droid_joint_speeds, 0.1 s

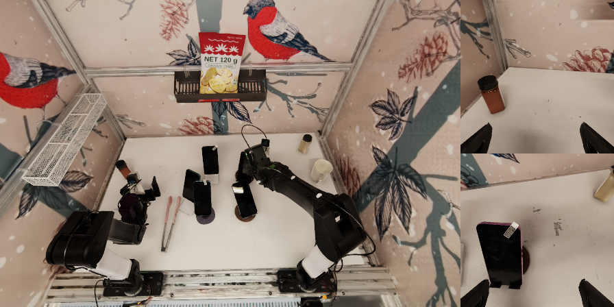R joints 28 93 66 -23 26 29, 408 -173 166, 71 -11 -69, -19 -98 -3, 92. L joints -2 90 11 71 -13 -1, 363 328 134, 97 18 -15, 18 -98 -2, 92. Camera -120 -48 902, 63 0 -78, -2 -100 -2

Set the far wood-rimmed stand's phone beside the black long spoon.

[0.11, 0.40, 0.71, -0.56, -0.06, 0.16, 0.00, 0.00, 0.00, 0.00, 0.00, 0.00, 0.00, 0.00]
